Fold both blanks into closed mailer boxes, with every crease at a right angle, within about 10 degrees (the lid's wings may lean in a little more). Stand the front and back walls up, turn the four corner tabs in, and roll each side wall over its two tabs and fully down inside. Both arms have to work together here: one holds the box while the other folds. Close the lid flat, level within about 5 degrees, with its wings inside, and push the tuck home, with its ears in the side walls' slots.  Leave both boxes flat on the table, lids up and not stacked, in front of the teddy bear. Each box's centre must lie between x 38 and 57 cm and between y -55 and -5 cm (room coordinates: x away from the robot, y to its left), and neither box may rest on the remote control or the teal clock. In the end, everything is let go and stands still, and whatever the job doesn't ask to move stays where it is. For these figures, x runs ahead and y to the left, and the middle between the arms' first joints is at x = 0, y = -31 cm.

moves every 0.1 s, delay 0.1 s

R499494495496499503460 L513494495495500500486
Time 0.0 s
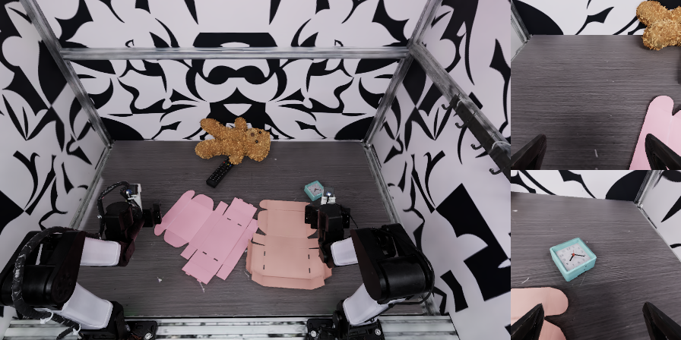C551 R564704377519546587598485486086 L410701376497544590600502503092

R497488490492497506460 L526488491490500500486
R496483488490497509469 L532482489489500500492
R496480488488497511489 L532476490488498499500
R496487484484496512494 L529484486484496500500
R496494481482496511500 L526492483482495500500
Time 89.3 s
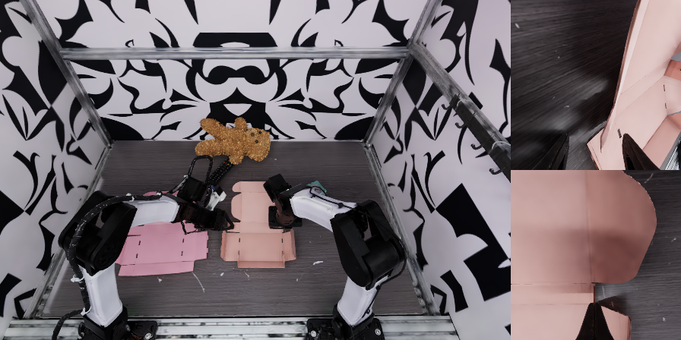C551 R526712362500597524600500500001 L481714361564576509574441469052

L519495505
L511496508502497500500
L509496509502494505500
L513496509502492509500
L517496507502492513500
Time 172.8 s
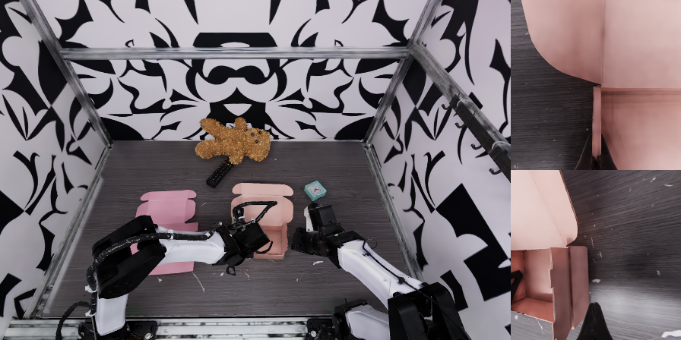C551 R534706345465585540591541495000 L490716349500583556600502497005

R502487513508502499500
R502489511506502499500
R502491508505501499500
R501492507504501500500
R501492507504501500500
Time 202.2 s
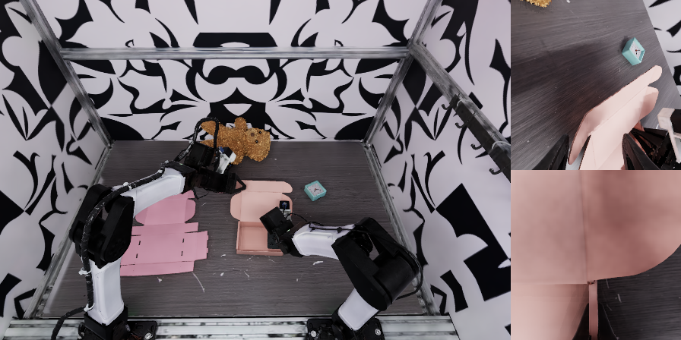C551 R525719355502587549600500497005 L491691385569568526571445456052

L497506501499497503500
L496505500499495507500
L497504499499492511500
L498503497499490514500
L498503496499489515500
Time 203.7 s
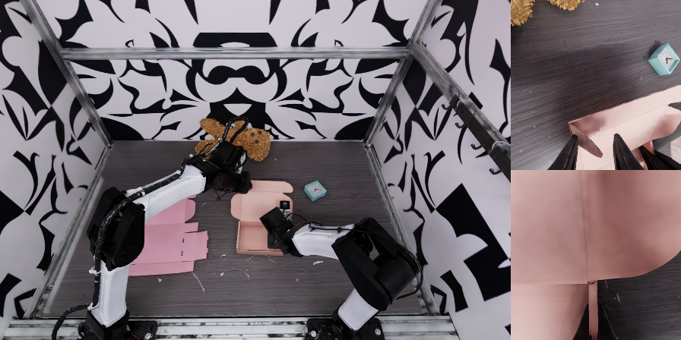C551 R526719355502587549600499496005 L496689385536584541593473474035

L480512499499484522500
L477513498499484523500
L476513497498484523500
L475512496498484524500
L476511496498487520500
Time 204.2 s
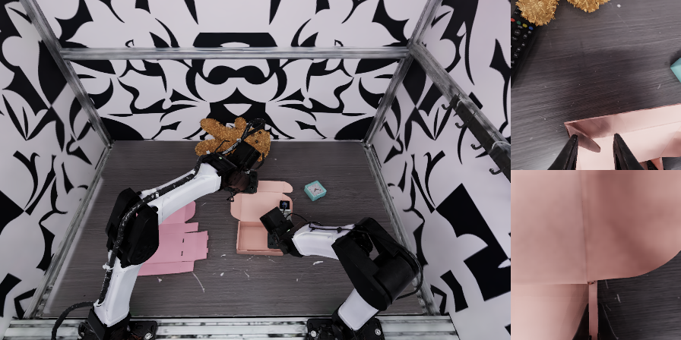C551 R526719355502587549600499497005 L497689387515588546599490488035

L475510495498490516500
L475510494498493512500
L478507496499495510500
L481506497499496509500
L482507497499496509500
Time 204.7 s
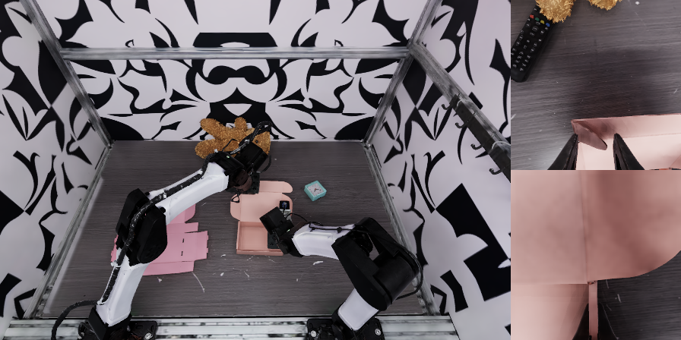C551 R525719355502587549600499497005 L495690386509589546600495492035

L482507496499496508500
L483506497499497508500
L483506497499497508500
L483506497499497508500
L483506496499497508500
L483507496499497508500
L483506496499497508500
L484506496498497508500
L484506496498497508500
L484506497499497508500
L484506497499497507500
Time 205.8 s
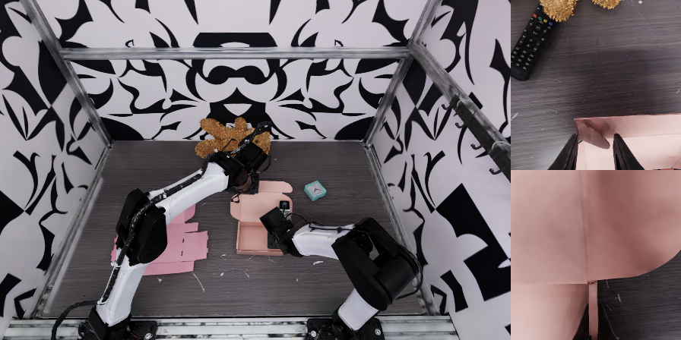C551 R525719355502587549600499497005 L495690386508589545600495492035

L484507497499497507500
L484507497499497507500
L484507497499497507500
L484507497499497507500
L485506497499497507500
L485507497499498507500
L487506497498498506500
L489506497498498505500
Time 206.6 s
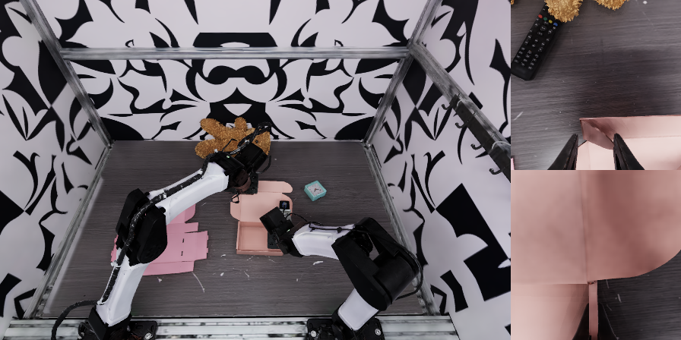C551 R525719355502587549600499497005 L493691386505589546600498494035

L491505497498499505500
L492505497499499504500
L491504498499499504500
L492504498499499504500
L492504498499499504500
L492503497499498504500
L492502496500498504500
L492501495500498504500
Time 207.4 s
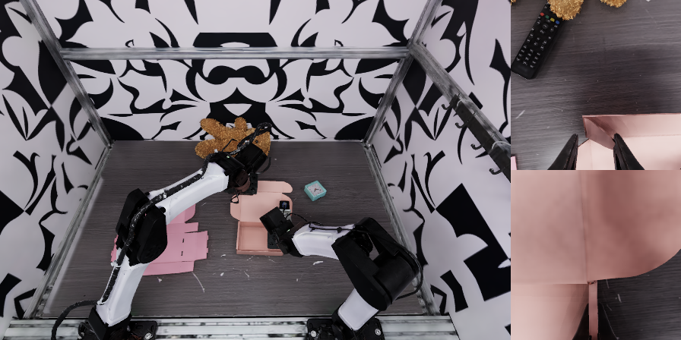C551 R525719355502587549600499497005 L493691386504589545600498494035

L492500493501498505500
L493498492501498505500
L493496492501498504500
L493494494501498503500
L492495495501498503500
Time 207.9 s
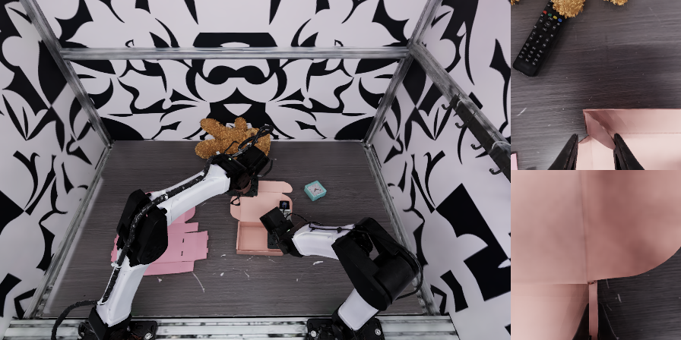C551 R525719355502587549600499497005 L493691384502589546600501495035

L492495495500498503500
L492495495
L493494495
L494494496
L494493496
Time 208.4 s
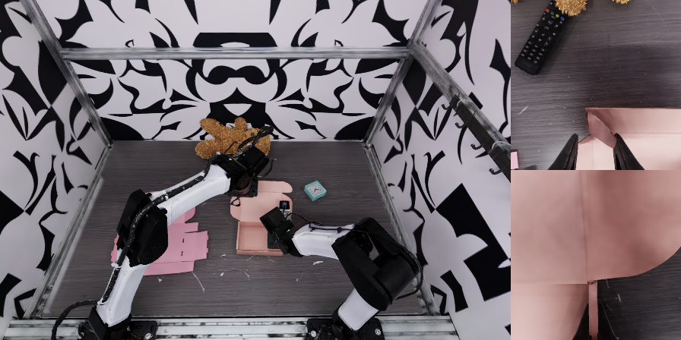C551 R525719355502587549600499497005 L492692384500589546600501496035

L494493496
L494493496
L494493497
L494493497
L494493497
L494493497
L494493497
L494493497
L495493497
L497493498
L498493498
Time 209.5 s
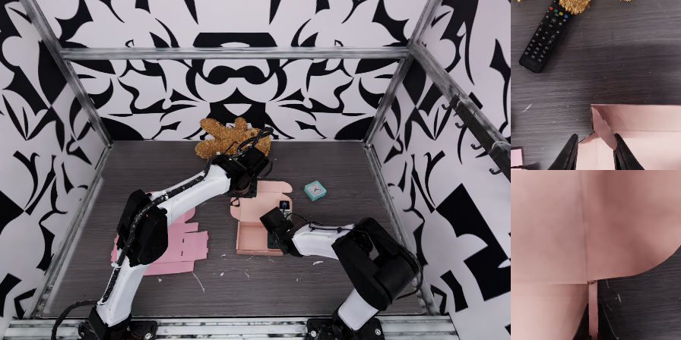C551 R525719355502587549600499497005 L491692383498589545600504497035

L499493499
L500493500
L500494500
L500494500
L500494500
L500494500
L501494500
L500496500500500499486
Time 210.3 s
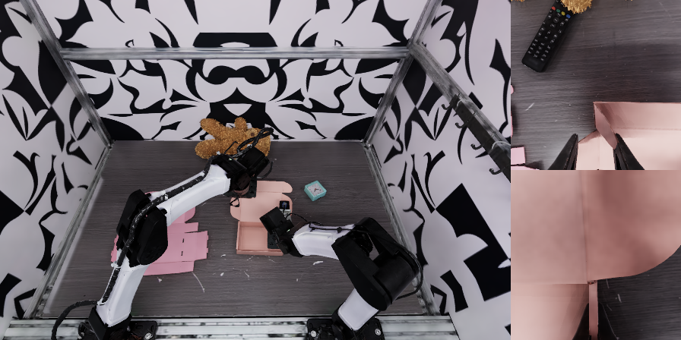C551 R525719355502587549600499497005 L490692383497589545600504497035

L499496501499499499486
L499497501497499499492
L500498502497499498500
L501499503497499498479
L501505501497499498479
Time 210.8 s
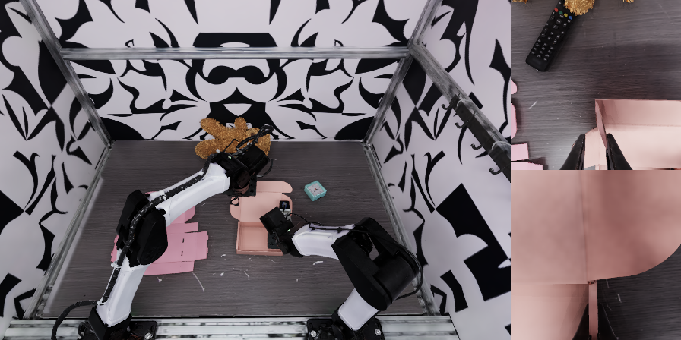C551 R525719355502587549600499497005 L490689383497589545600505498007

L502507501497500499494
L502508501497500499500
L502508502497500499500
L502508502497500499500
L502508502497500499500
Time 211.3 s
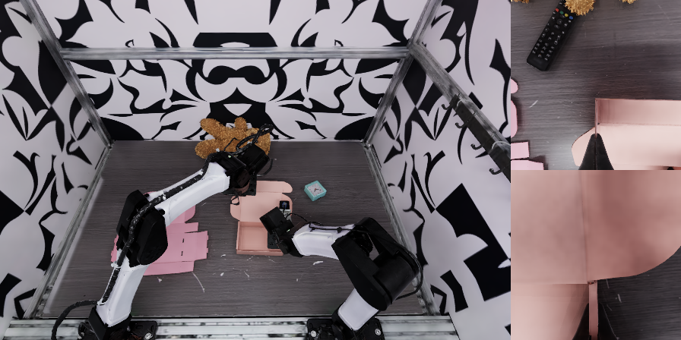C551 R525719355502587549600499497005 L490689383497590544600504498000

L502509502
L502509502
L502509502
L502509502
L502509502
L502509502
L502509502
L501507501
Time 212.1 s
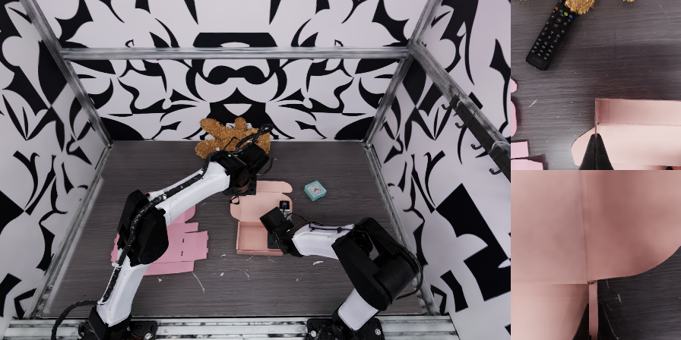C551 R525719355502587549600499497005 L490690383497590543600504499000

L501505500
L501504499
L501504499
L501504499
L501504499
L501504499
L501504499
L501503499
L501503498
L501502498
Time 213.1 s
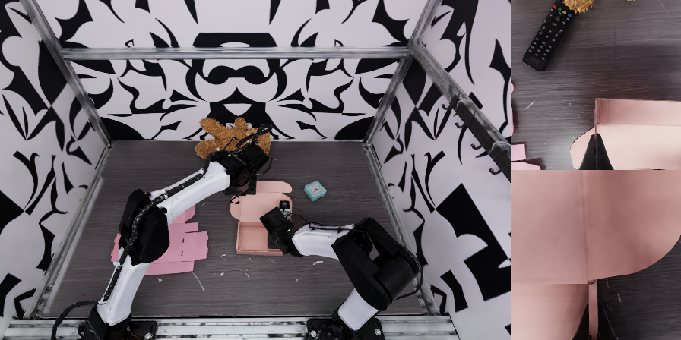C551 R525719355502587549600499497005 L490691384498590543600503499000

L501501498
L500501498
L500501498
L500501498
L500501498
L500501498
L500501498
L500501498
L500501498
L499501499
L499501499499500500532
L499501499499500500532
L499501499500500501521
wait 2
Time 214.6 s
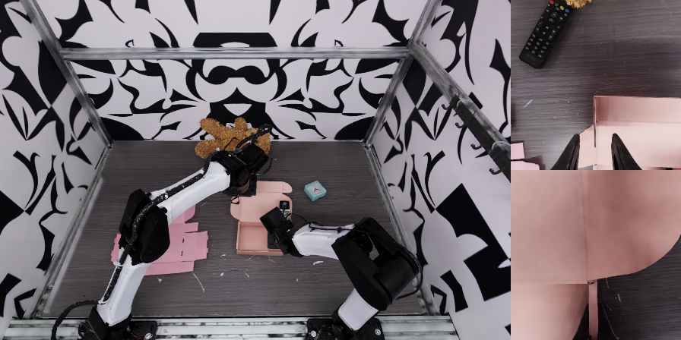C551 R525719355502587549600499497005 L491691383499591541600502498032

L498499502
L498499502
L498499502
L498489497
L498479492
L498468487
L501458485
L500462489504499499500
L498468493504499498500
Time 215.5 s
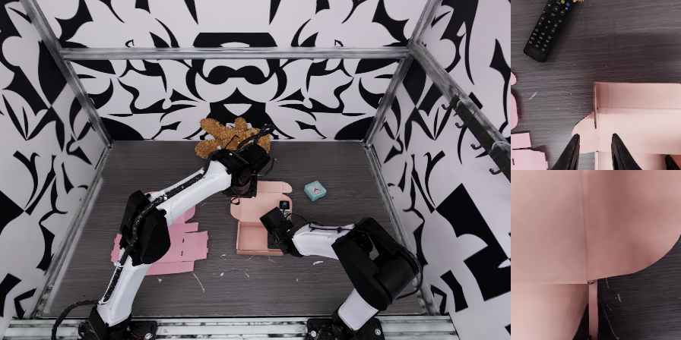C551 R525719355502587549600499497005 L491687379497592539600505496032

L491478494504501492521
L486481493504505485521
L486482490504508479511
L491478497506510474500
L499478502508512471500
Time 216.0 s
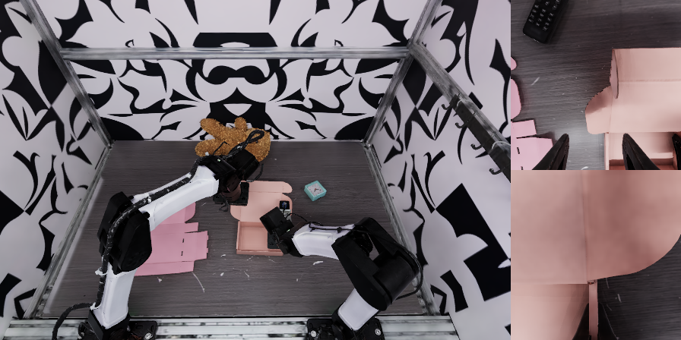C551 R525719355502587549600499497005 L483689372510593534599492492052

L503482500508514471500
L504484498507515471500
L504482498507515471500
L508478502508512476500
L513479504509512477500
